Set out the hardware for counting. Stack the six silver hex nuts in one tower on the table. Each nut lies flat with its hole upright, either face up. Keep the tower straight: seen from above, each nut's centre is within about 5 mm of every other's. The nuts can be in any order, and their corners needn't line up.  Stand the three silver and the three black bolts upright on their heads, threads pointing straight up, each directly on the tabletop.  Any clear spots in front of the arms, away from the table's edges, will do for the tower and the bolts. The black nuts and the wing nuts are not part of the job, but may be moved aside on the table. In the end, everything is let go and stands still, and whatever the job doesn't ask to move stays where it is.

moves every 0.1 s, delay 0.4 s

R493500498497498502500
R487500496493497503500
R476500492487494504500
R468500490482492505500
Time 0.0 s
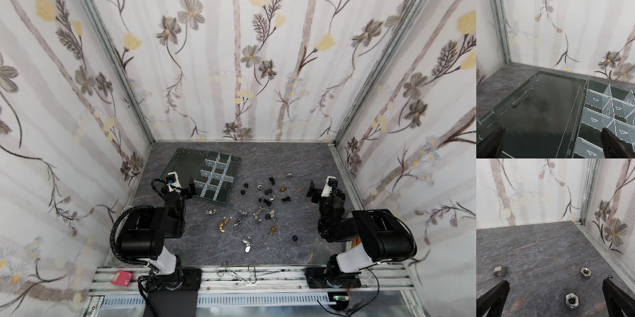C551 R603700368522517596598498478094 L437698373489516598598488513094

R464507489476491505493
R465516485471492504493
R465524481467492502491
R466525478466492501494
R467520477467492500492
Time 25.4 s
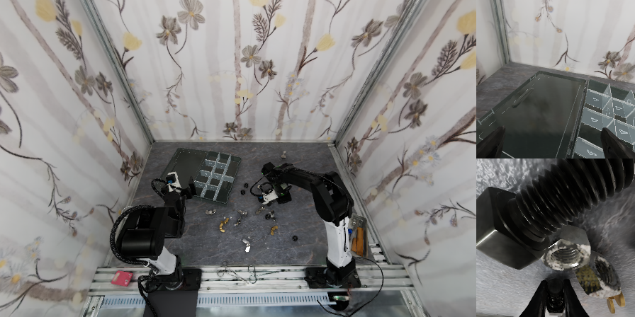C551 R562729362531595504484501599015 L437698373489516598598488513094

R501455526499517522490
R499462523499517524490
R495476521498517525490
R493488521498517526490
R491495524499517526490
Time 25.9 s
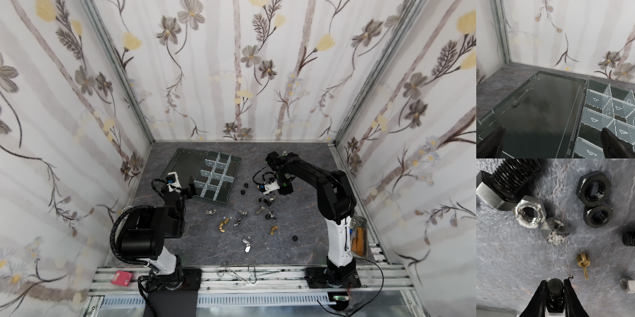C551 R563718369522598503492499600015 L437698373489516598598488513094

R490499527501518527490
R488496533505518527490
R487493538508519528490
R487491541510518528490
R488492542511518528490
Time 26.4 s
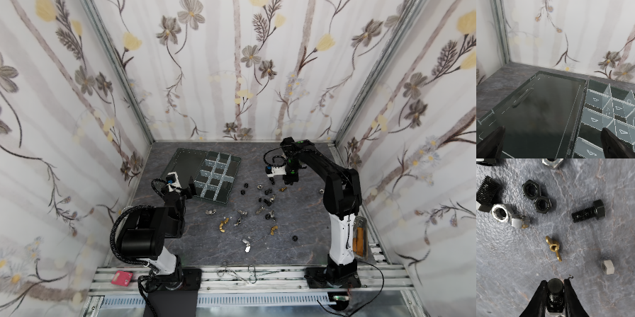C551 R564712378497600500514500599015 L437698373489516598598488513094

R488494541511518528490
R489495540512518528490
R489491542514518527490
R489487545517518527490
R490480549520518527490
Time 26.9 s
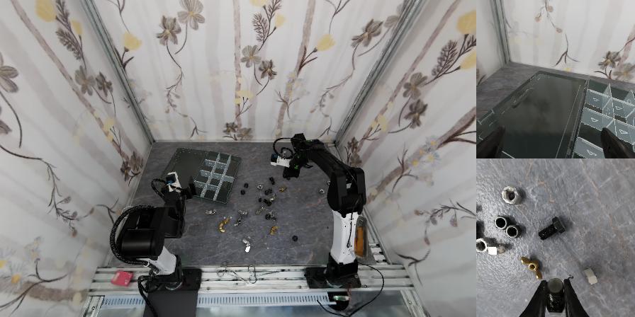C551 R563712388472595510536500593015 L437698373489516598598488513094

R491475551522518526490
R492468553525518526490
R493464555527518525490
R492460554529518524490
R491457555530518523490
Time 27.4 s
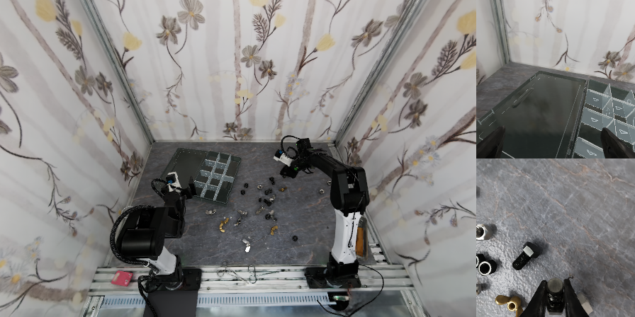C551 R562719397455585527557504582015 L437698373489516598598488513094

R493456555532518522490
R495457555532518521490
R497462554532518518490
R497468551531517517490
R497476547528515514490
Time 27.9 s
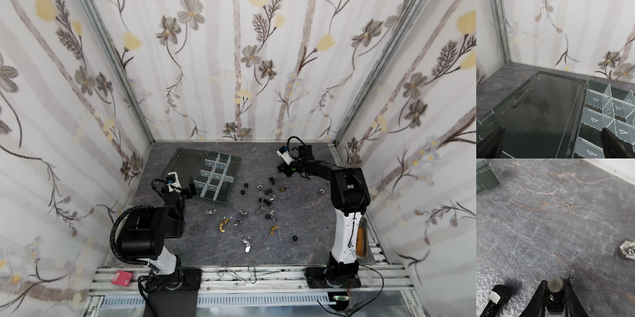C551 R560720409449568553574504567015 L437698373489516598598488513094

R499480544526513512490
R500477535522509509490
R501475531519505507490
R502476526516503505490
R501481524514501504490
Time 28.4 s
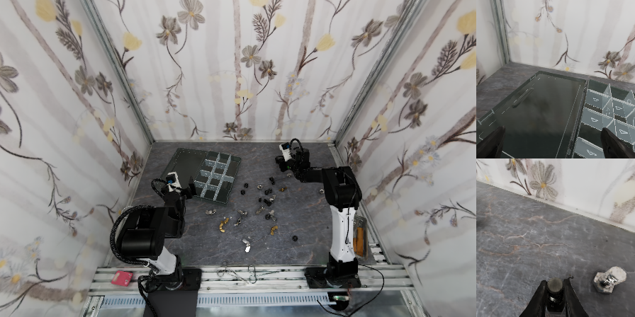C551 R559720423454545576586503551015 L437698373489516598598488513094

R502485521513501503490
R503487517511501503490
R504490513509501502490
R504493511507501502490
R504496509507501502490
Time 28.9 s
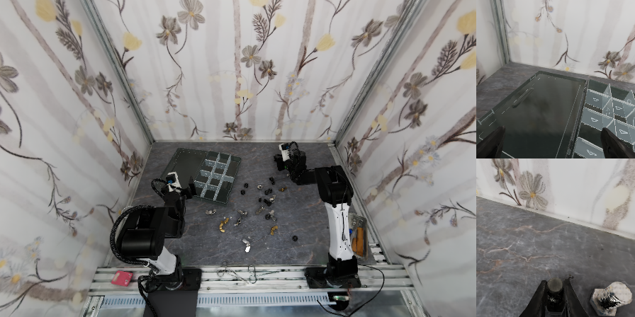C551 R559723430456536582589503546015 L437698373489516598598488513094

R504499509506501502490
R504501508505501502490
R504501507504501502490
R505501506503501501490
R505501505
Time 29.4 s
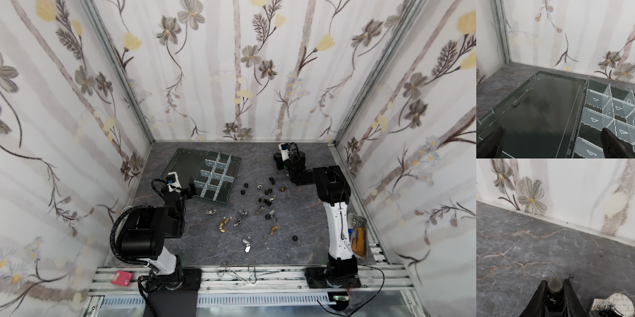C551 R559723432456531584589501546015 L437698373489516598598488513094

R505501505
R505501505
R505501505
R504501504
R502501502
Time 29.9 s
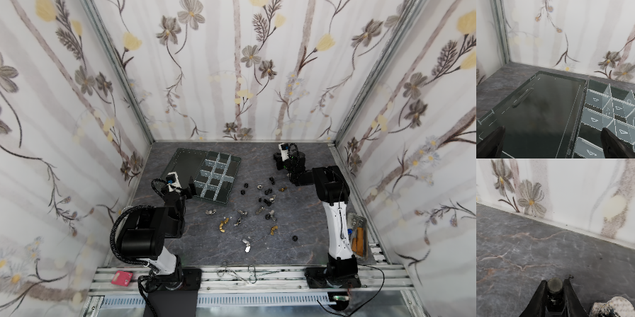C551 R559723432456529585589500546015 L437698373489516598598488513094

R502501501
R502501500
R502501500
R502501500
R502501500
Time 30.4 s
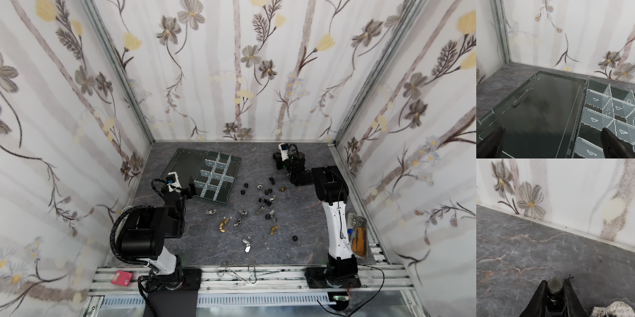C551 R559723433455527585589500546015 L437698373489516598598488513094

R502501500
hold
hold
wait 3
R499501500499500500514
R499501500500500500513
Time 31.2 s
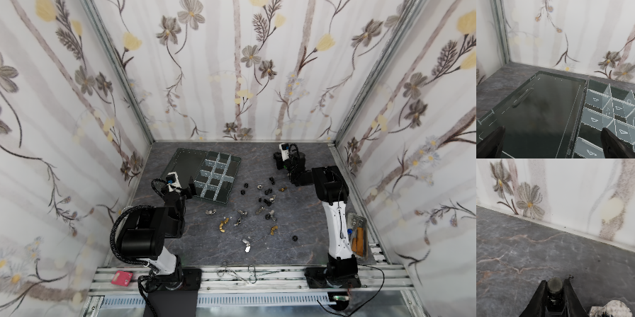C551 R559723433456527586589500546015 L437698373489516598598488513094

R499501500500500500512
R499494501
R498487502504499501500
R498487502504499501500
R498472502503499501500
R499458502503500501500
R497444497501497499500
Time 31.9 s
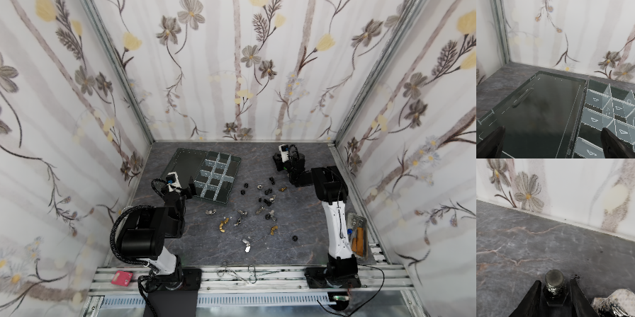C551 R560726433456530585589501546027 L437698373489516598598488513094

R495431492499494498500
R491443482495488495500
R488466473491483493500
R485492465486480490500
R484506460483478488500
R480503458483476487500
R478491458486475487500
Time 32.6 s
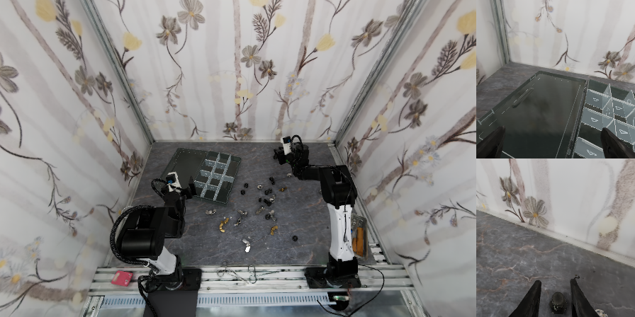C551 R559709432453532582587501550027 L437698373489516598598488513094

R478483459489475487500
R480482457490475487500
R479486454490474486500
R477489452489473486500
R477490450489473485505
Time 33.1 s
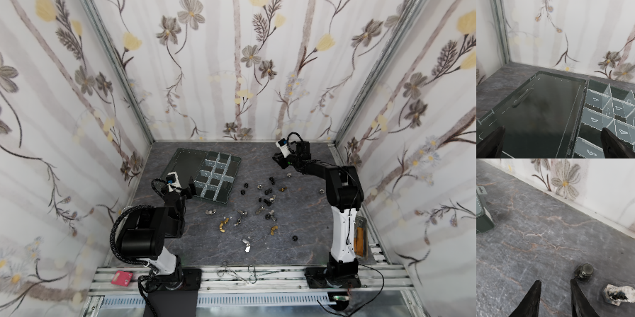C551 R555714420443555561574502567027 L437698373489516598598488513094

R478490450489473485505
R481492449490474484500
R484496449490475483500
R487500449490476482500
R488501449491476481500
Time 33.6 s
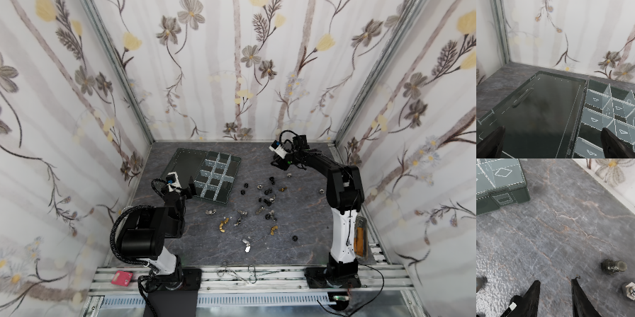C551 R550711408442572538554499584031 L437698373489516598598488513094

R489502450491476480500
R490504450492476479500
R491505451493476479500
R493507451493476478500
R495507452494477478500
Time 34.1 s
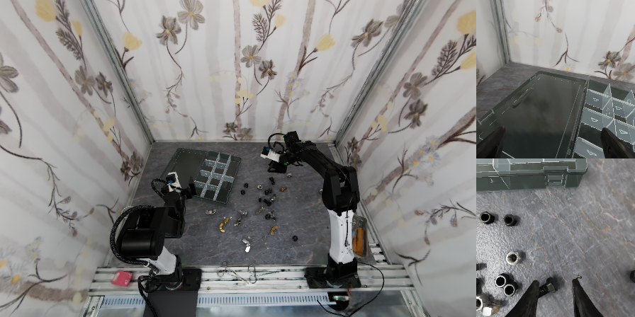C551 R544709395450585517529498596032 L437698373489516598598488513094

R495504454495477478500
R496503455497477478505
R496501456498477478505
R497499457500478478500
R498497457501478478500
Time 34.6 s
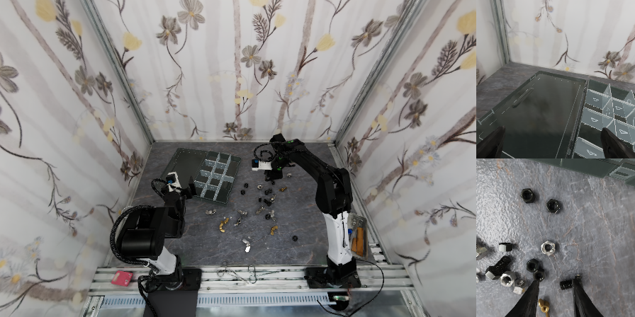C551 R539709381469595503501497600032 L437698373489516598598488513094

R500495456502478479500
R502492456503478479500
R502494457505478480500
R502498460506479481500
R505498470505484485500
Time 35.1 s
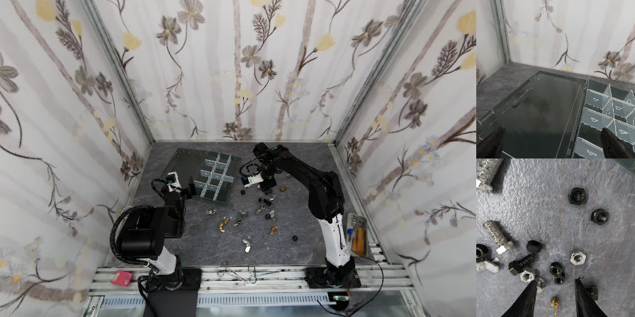C551 R533712369493600500475498597036 L437698373489516598598488513094

R504501478505486488500
R504501484506488490500
R503502483505489491500
R500500483505489492500
R500497486504491494500
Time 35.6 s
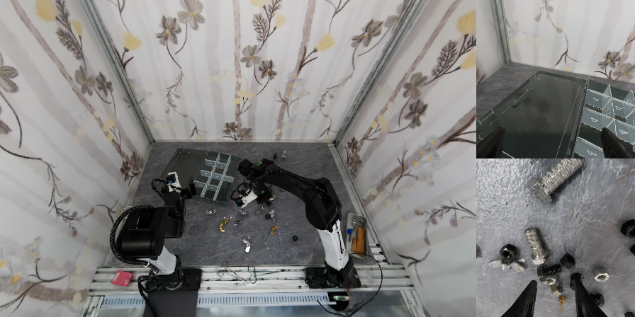C551 R530715355513599506452501588036 L437698373489516598598488513094

R503495488503492495500
R504495489502493495500
R504495488502493495500
R503495487502493495500
R503496486502493495500
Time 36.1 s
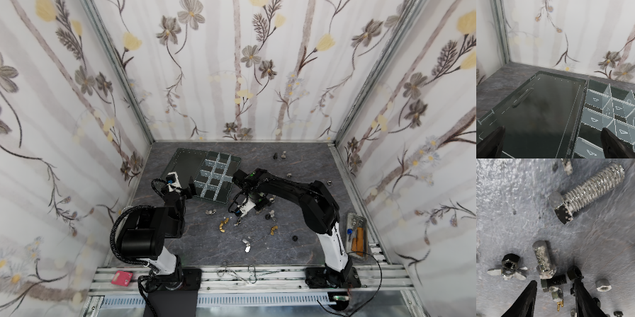C551 R529720351520597514444500583036 L437698373489516598598488513094

R504494488501494496500
R505492490501495497500
R505490492500496497500
R506489492500496497500
R505489492499496497500
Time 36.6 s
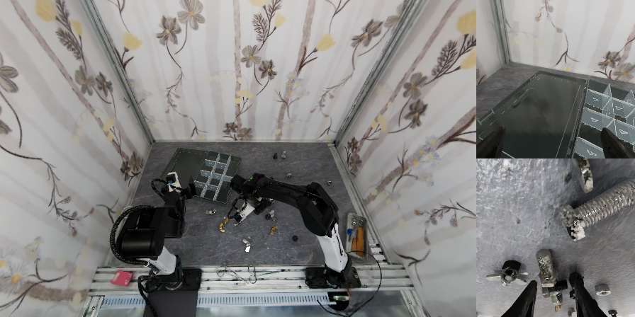C551 R528722349523596518440500580036 L437698373489516598598488513094

R505489491499496498500
R505491491499497498500
R506494492499498497500
R505499495498499497500
R504502497498500498500
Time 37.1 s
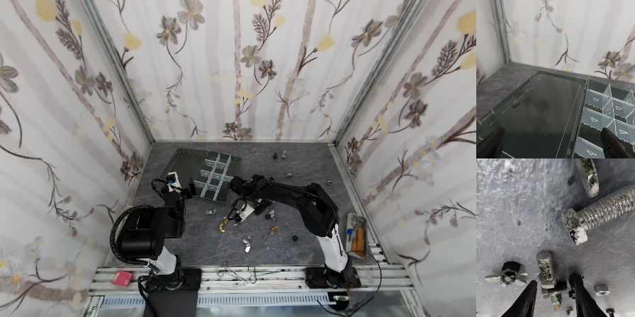C551 R528722349523595520439499579036 L437698373489516598598488513094

R503503499
R501503500
R501503500
R501502501
R500502501
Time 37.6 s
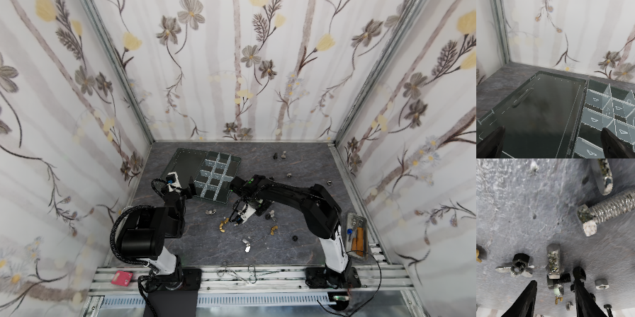C551 R529719347524595520436500577036 L437698373489516598598488513094

R500502501
R500502501
hold
R499502500
R499502500
R499502500
R499502500
R499502500
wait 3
R501506501500498500492
R503510502500495499492
R503515502500496499495
R501516503500497500500
R499515504
R499514504
R499511503
R500510503
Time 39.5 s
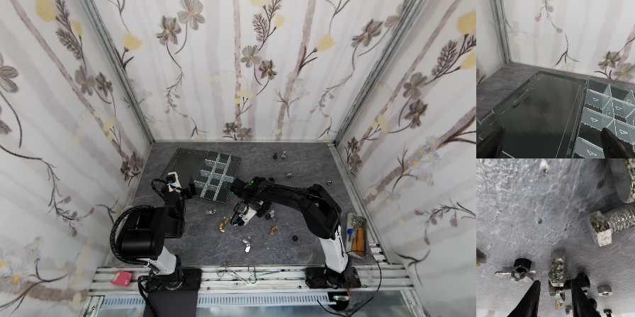C551 R530722347525595520434502575029 L437698373489516598598488513094

R501510502
R502511501
R502509500
R501506501
R501503501
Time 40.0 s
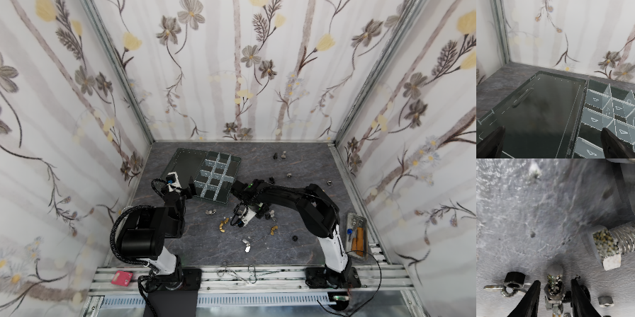C551 R529726347524595520434501575029 L437698373489516598598488513094

R501502501
R501502501
R502501501
R502501501
hold
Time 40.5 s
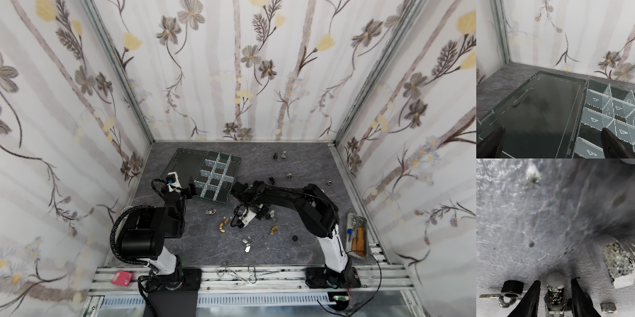C551 R530729347524595520433501575029 L437698373489516598598488513094

hold
hold
hold
hold
R500500499500500500472
R500500500500500500472
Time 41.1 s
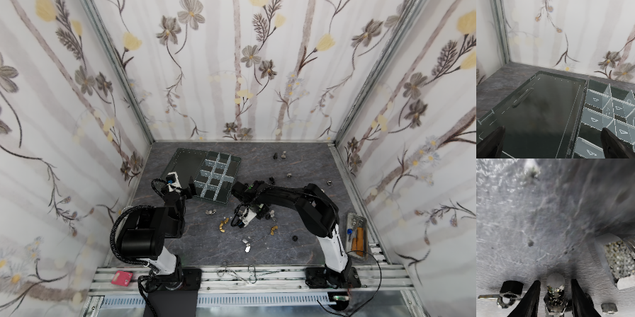C551 R530729347524595520433501575029 L437698373489516598598488513094

R500500500500500500486
R499500500500500500486
R499500500500500500486
R500491500
R500481500
R501466504499503502490
R501451509497506505490
R501439519495511510490
R504434523493515513490
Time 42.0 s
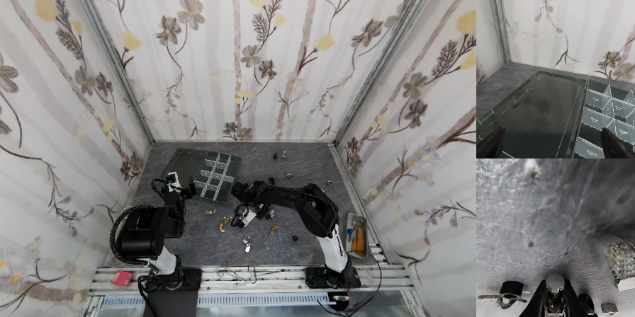C551 R530729347524595520433501575015 L437698373489516598598488513094

R507439522492518515490
R509448517490519516490
R509467513488519516490
R506481513488519517490
R504492515489519518490
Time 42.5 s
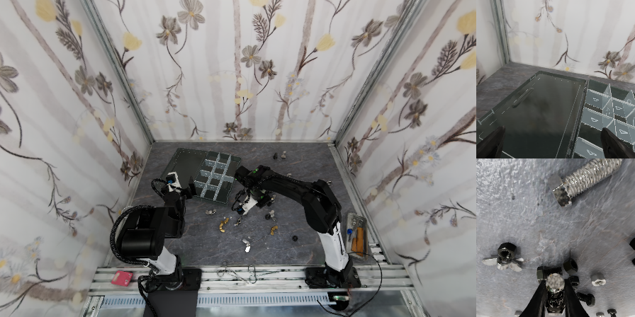C551 R530715355517598513442499582015 L437698373489516598598488513094

R501496517490519519490
R498493520492520520490
R495489524495520522490
R493488527497520523490
R492488529499520524490
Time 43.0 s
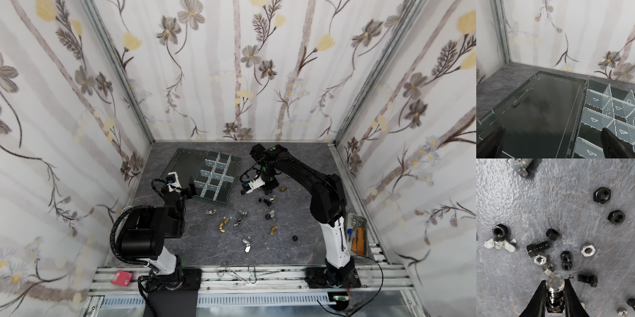C551 R536707365500600500464500593015 L437698373489516598598488513094

R491488532500521525490
R491488533501521525490
R491490532502521525490
R492491531502520525490
R492488532504520525490
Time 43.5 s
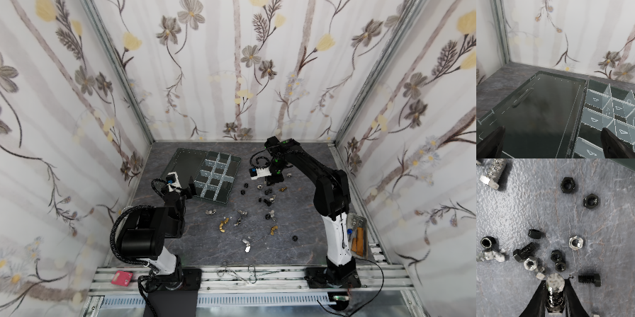C551 R540707374477597495489502599015 L437698373489516598598488513094

R491481537507520526490
R492476539510521526490
R492471541512521526490
R492465542515521526490
R492458545518521526490
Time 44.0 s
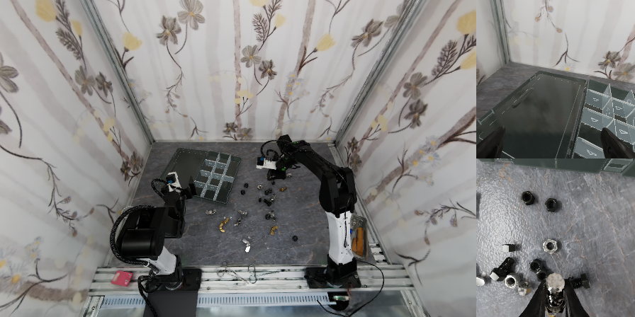C551 R542711383456590502515505599015 L437698373489516598598488513094

R492455547520520526490
R493452549522520525490
R495452550523520524490
R496451550524520524490
R497448551526520523490
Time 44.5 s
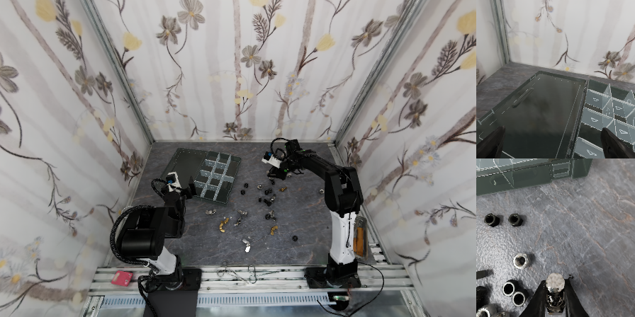C551 R544716393441578520540507591015 L437698373489516598598488513094

R498446552527521522490
R499446551528521521490
R500450551529522520490
R502464549528522518490
R504479548527522517490
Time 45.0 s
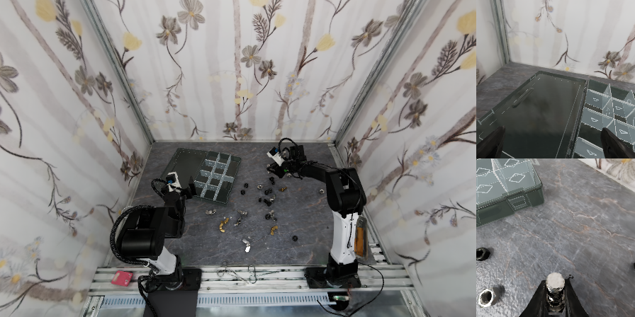C551 R545716404436562545561507579015 L437698373489516598598488513094

R504491544524520514490
R502493539522516512490
R499482531521511510490
R498472529520507509490
R499474525516504507490
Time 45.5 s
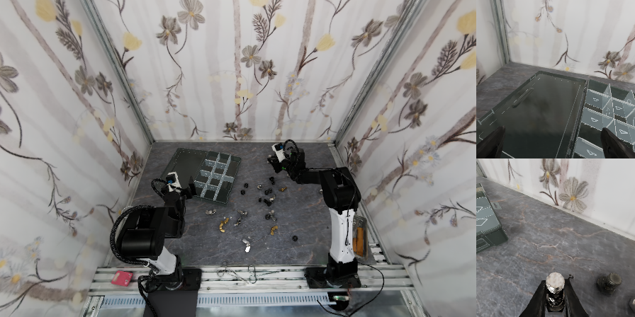C551 R548716418443540572579503561015 L437698373489516598598488513094

R499479522514503505490
R500483518512502504490
R501485515510502504490
R500488512508502503490
R500491509506502503490
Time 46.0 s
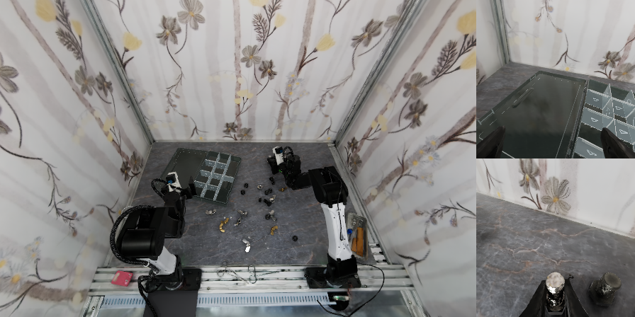C551 R549723426448529580584502554015 L437698373489516598598488513094

R500494508505502503490
R500496507505502503490
R500499507504502503490
R501500506503502502490
R501499506502502502490
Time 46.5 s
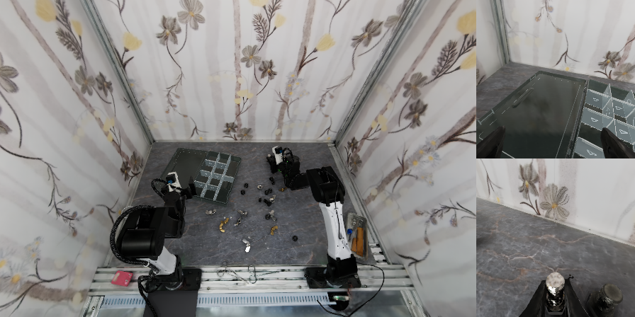C551 R548723428448524582584501554015 L437698373489516598598488513094

R501499505
R501500505
R501500505
R501500505
R501500504
